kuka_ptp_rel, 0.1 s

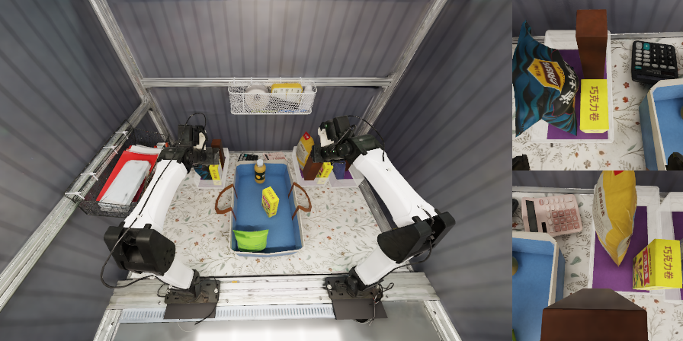R joints 15 99 108 -59 9 11, 438 -206 293, 63 3 -77, 3 -100 -1, 42. L joints -6 95 96 -46 -4 -2, 459 269 281, 71 -2 -71, -3 -100 0, 88. Camera -50 61 797, 63 -1 -77, -2 -100 -1

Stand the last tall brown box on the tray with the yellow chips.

R: PTP_REL {A1 -0.42, A2 0.03, A3 -0.56, A4 0.61, A5 -0.24, A6 -0.24}
R: GRIP(34.2)
L: GRIP(88.6)
